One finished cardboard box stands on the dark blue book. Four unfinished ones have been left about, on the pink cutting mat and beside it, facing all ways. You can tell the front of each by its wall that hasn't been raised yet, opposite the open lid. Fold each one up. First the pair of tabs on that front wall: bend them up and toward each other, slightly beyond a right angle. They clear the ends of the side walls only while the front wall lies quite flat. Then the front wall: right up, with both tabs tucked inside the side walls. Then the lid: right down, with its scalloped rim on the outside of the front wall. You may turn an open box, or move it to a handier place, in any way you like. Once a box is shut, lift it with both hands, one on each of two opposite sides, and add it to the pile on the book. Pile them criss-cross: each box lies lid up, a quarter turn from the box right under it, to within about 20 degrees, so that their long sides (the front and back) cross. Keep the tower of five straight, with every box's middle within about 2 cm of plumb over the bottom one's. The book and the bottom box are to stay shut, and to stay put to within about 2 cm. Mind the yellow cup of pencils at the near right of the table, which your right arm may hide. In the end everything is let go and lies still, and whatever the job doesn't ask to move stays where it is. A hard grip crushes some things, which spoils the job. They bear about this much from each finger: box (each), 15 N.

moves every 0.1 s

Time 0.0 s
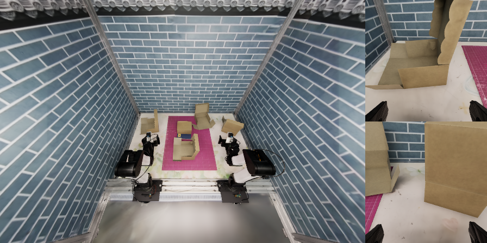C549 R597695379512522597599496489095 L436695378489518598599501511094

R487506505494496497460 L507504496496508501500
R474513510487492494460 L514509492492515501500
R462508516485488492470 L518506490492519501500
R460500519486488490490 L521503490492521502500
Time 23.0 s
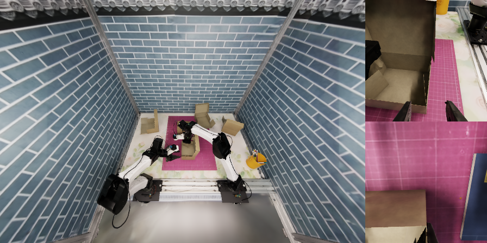C549 R506708364485599500504500600005 L498688330592539506509495401041

R503508498499500499505
R504508497
R504507497
R504507497
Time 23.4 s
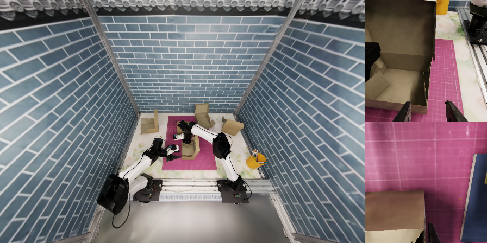C549 R506709364485599500504501600006 L498688330592539506509495400041

R509496494496500496500
R514483491494500495500
R511467493495499496510
R508456496497498497510
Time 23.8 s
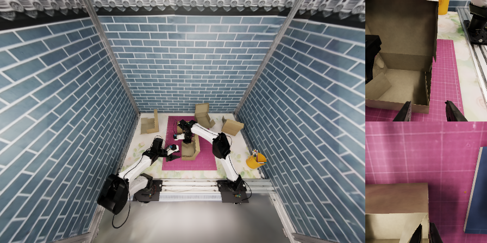C549 R508704363488599497504504600013 L498688330592539506509496400041

R505461497497498498506
R505463498498494501500
R505465499498490504500
R505472498498490505500
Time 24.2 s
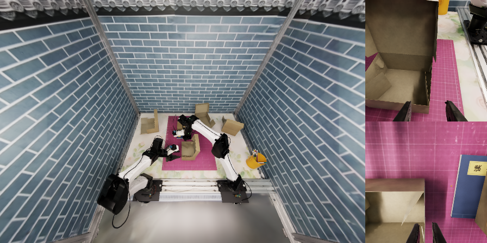C549 R507692364485599498500502600015 L498688330592539506509496400041

R511468494497495507500
R517465488496499507500
R521455484496501509500
R517455486498501509500
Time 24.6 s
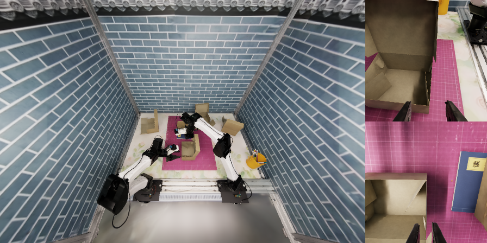C549 R511687363482598494500506600015 L498688330592539506509496400041

R516447487501499512490
R516447487503497515490
R517448486503496516500
R520446488505495519500
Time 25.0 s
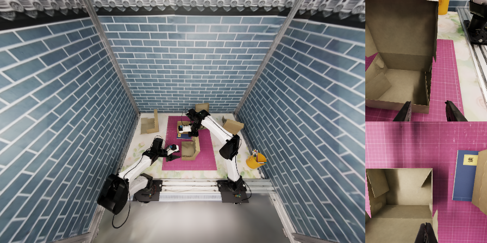C549 R516675361472596495501505600002 L498688330592539506509495400041

R520444490508495522500
R519450490508495522500
R523463488507495523500
R527476485506495524500
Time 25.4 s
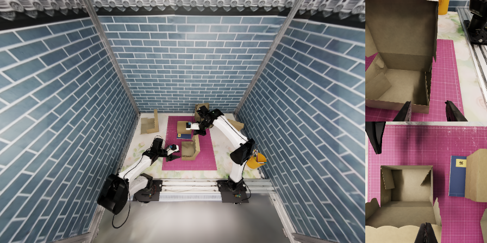C549 R526665358456590498500502600002 L498688330592539506509495400041

R523485486505495520500
R518493488505497518500
R514501489504497516500
R517511484502498514500
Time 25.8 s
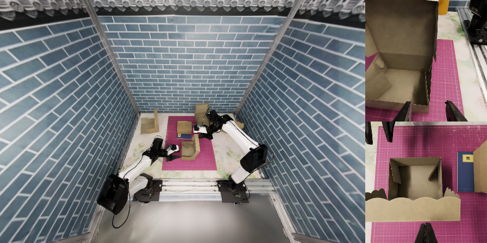C549 R535670353446584496501505600002 L498688330592539506509495400041

R511502491503498512500
R510502492503500511500
R509506491502502510500
R509506489501502508500
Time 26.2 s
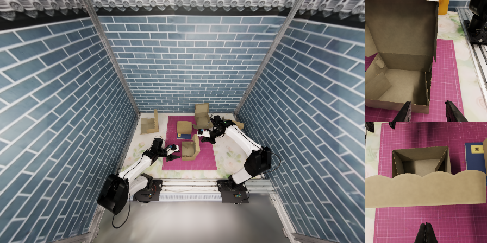C549 R540677349442581495505510599002 L498688330592539506509495400041

R490498494501502509500
R468489500503501511500
R465487500503501511500
R459489499502501511500
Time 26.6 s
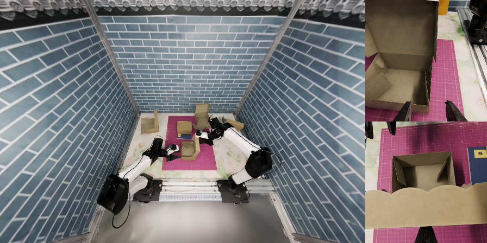C549 R534679348439579496505509599002 L498688330592539506509495400041

R458492502502502511500
R459493503501501510500
R457500503502500511500
R457506504502500511500
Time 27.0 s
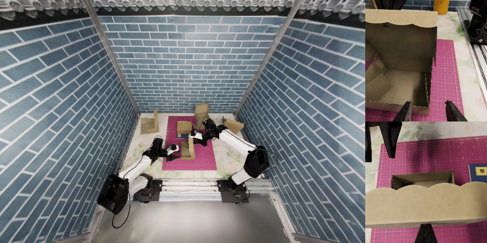C549 R522681348434575497505509600002 L498688330592539506509495400041

R465504503503500510500
R466509503503499511500
R467513504504499513500
R474509503504499511500
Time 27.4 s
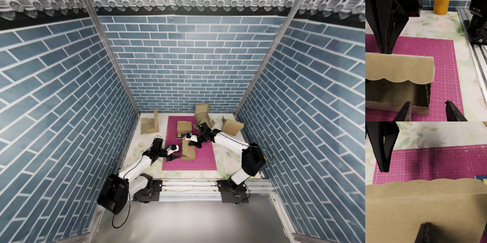C549 R514688347430572497504508600002 L498688330592539506509495400041

R479514502504498511500
R482516503505498512500
R489519502504498512500
R494520501502499511500
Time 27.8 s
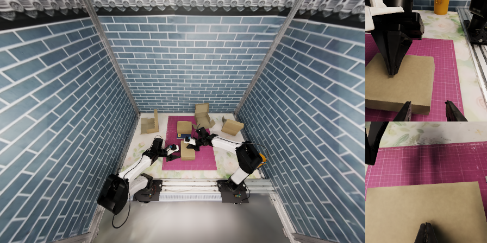C549 R511698347426568497503508600002 L498688330592539506509495400041

R497509502502499509500 L494502504501501502464
R500506502501500507500 L487503509502502503464
R503508499499500502500 L481513516502500504485
R505511497497501500500 L480517520504499504505
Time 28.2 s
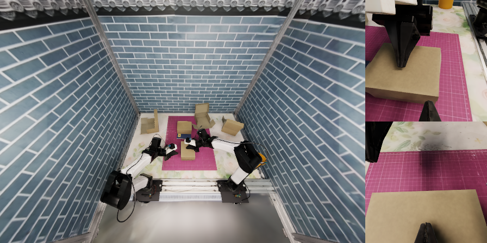C549 R510698346422562497501506600002 L493692334590542509512494401001

R505511496496501498500 L487513513504500503505
R506497494496500497500 L491515516504496503505
R507484492496499497500 L493519520505492504505
R507478491496498497500 L492522522504490505505
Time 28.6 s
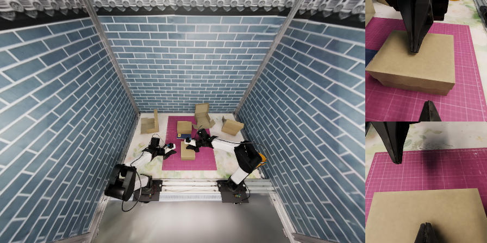C549 R511698345423564495501509600002 L490699339589544513517496401001

R520481486497496498500 L494526524502488506500
R530483483499493500500 L497523528502487506500
R533484483501492502500 L498521526502487506500
R538485486503491504500 L504520527502488505500
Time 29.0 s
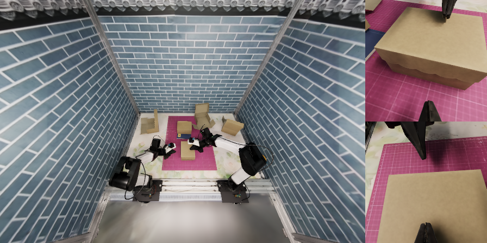C549 R519696343426566491499513599002 L489707344584549522527496404001

R540485488504490505500 L510518528502489505500
R536484492505491506500 L510515526502490504500
R529494500509493509540 L511511518502493503500
R522505506512495512540 L513506513502497502500
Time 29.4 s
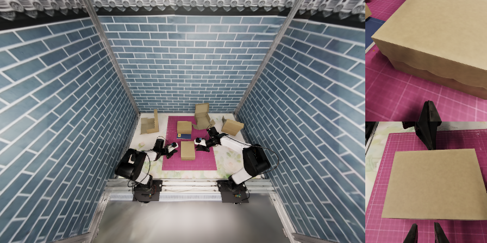C549 R531697343425565491496510599030 L492714348581553525533495406001

R517511510513497513540 L514505507501500502500
R508515514511500512531 L509503506
R499516514509501511523 L505498509
R495515512507501509507 L503495511503498501500
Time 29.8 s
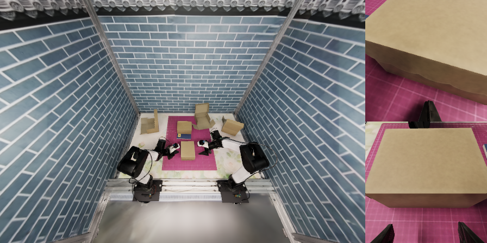C549 R536706345421561496498504600071 L494716347581554523532493405001

R495511512506502508500 L503495511503498501500
R495501511506502508500 L503495510503498501500
R496500507503502506500 L503495510503498501500
R497499504501501505500 L503496508
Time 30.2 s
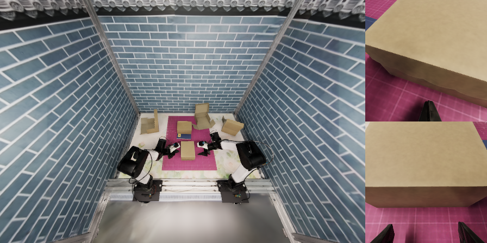C549 R535711347419559499500501600072 L495715349580554525533495406001

R497501501500501504500 L501498505
R498503498499500503500 L500500502
R498503497499500503500
R498503499499500503500
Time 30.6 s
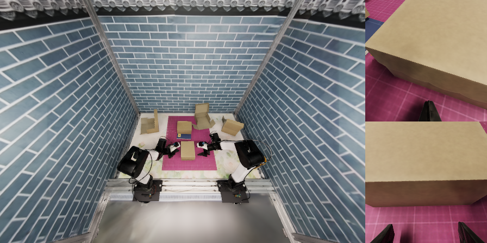C549 R535713347419559500501502600072 L495715350580554527534496406001

R498503498499500502500
R498500499
R499497499
R498496500
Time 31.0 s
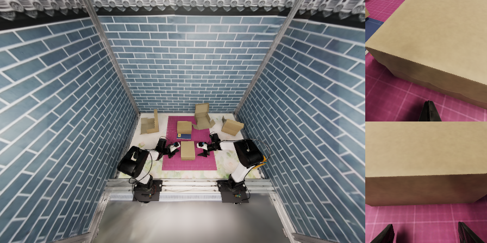C549 R535715347419559499502503600072 L495715350580554527534496406001

R499496499
R499496499
R499497499
R499496499
R499496499
R499496500
R499496500
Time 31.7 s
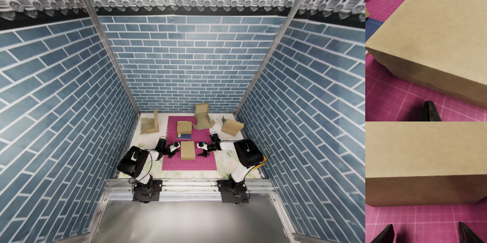C549 R535714347419558499501504600072 L495715350580554527534496406001

R499497500
R499498500
R500498501
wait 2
R491499500 L503500498500498499500
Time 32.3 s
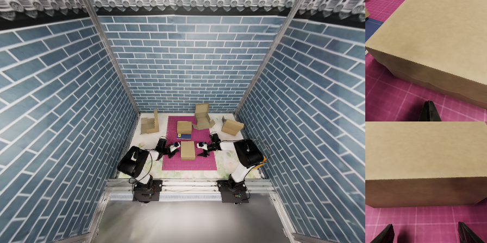C549 R535714347418557499501504600072 L495715350580554527534496406001

R482500500500500500500 L507499495501496499500
R478500500 L511501496500496500500
R480502502 L512503497499497501500
R488504504500502498500 L509501502
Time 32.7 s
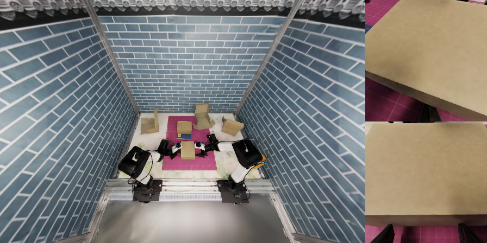C549 R529712345417556497499504600072 L499715348580554527534496406001

R493505505501502497500 L506500504501498500500
R493503503501500499500 L507496502501500498500
R491501502502498500500 L510492500502503496500
R490493501502498501500 L510487496500505496500
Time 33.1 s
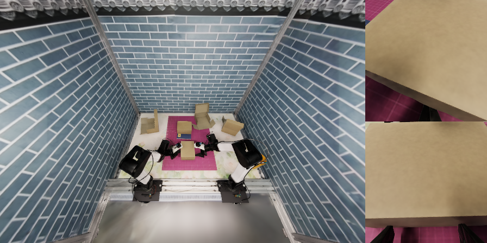C549 R528713346417556498501505600072 L499716348579555528536495407001

R489485500502497502500 L511483493499506496500
R489478498500496502500 L511475493499505496500
R489471496500496503500 L512468493500505495500
R492461507501498506500 L512457507503500492500
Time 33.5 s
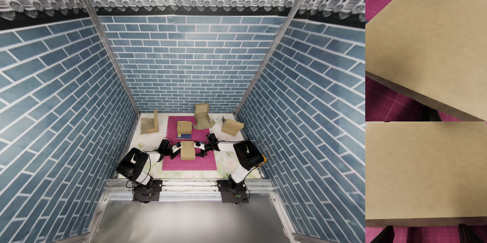C549 R528710345418557496501508600072 L499713347578556527536493407001

R495454517501501510500 L512451519505496489500
R491445527501502513500 L507443530506492487500
R486438531502502516500 L501437534507490486500
R483442533502501515500 L497441536507490487500
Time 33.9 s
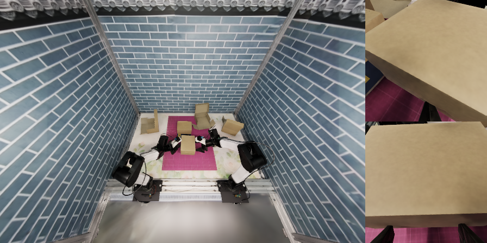C549 R528698353414550501505508600072 L499700357579548538546494411001

R484450532501500513500 L497449535506491488500
R486461527500499511500 L499461530505494491500
R487472528499498509500 L501466531506495492500
R489481530498499507500 L502468535507496492500
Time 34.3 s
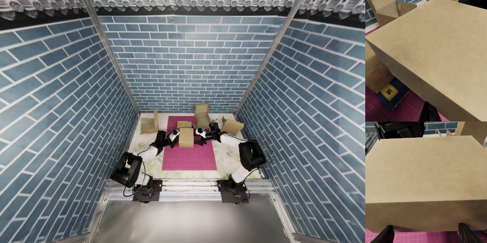C549 R525686363409542504507506600072 L497690367578541547554493416001

R490483534499499507500 L503466540509496492500
R492487523500498505500 L504469529509498493500
R492489526500498505500 L504471532510498493500
R491491531500498505500 L503475536509498494500
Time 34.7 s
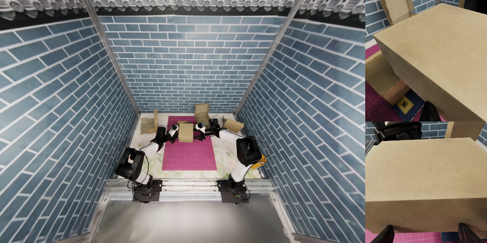C549 R525682373408538505508506600072 L497686377577536553559494419001

R491493536499499505500 L503477541509498494500
R491497538499499505500 L503479543508498494500
R491499539499499505500 L503481543508499494500
R491501537500499504500 L503483540508499495500
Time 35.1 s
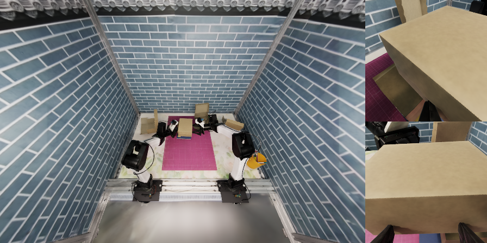C549 R524681386406534507510506599072 L496686391575532558563495422001

R491505538500499504500 L503488539507501495500
R491508539500499504500 L502491539507502495500
R490508538500499504500 L503492537506502495500
R490509534501499503500 L503493532506503496500
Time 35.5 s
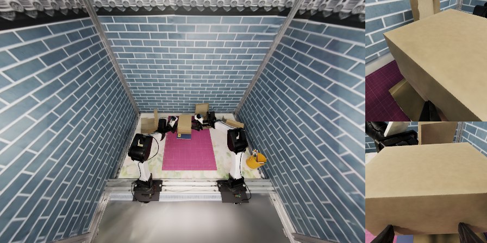C549 R522684398405531508511506599072 L495688404574530561565495424001

R491509530502500503500 L503492528506503496500
R493515520503499502500 L503501516506503497500
R494524511504499502500 L503512505504503497500
R495527505502499501500 L502517499502503498500
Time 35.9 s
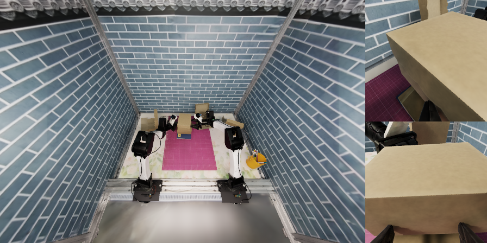C549 R522687404405530509511505599072 L494691411574527562565496424001

R496527503 L501518497501502499500
R498526502500500500500 L499516497501501499500
R499524502 L497514498501500500500
R502520501499500499500 L494509498
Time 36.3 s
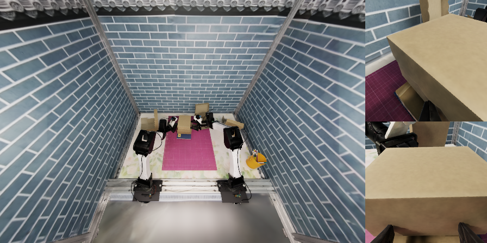C549 R522692404405529509511504599072 L494695411574527562565496424001

R505516500 L491506498500501500500
R510511497499499499500 L487505496
R514509493498498498500 L485504494499503501500
R513507495 L486505494499503501500
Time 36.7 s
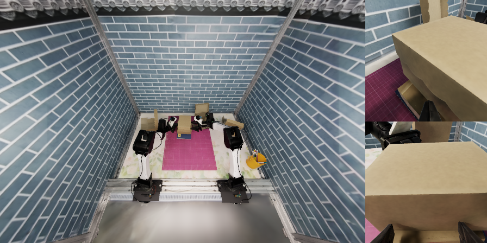C549 R523693402405530507509506599072 L492696410575527561564495423001

R513503499 L487501496499502502500
R511499501501501499500 L489498498
R509496502 L490495499500500501500
R508494503504501499500 L489491501
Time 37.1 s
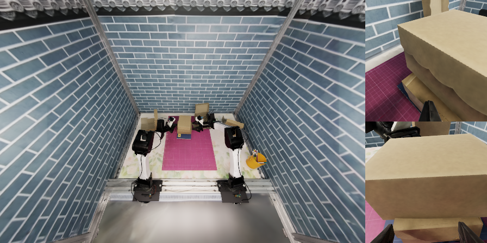C549 R526694402405531507510508599072 L490697410575528560564494423001

R508493503504501499500 L489487503
R508492503504501499500 L489485504503499501500
R509490503504501500500 L489483505503499501500
R508490503505501500500 L491481505504499501500
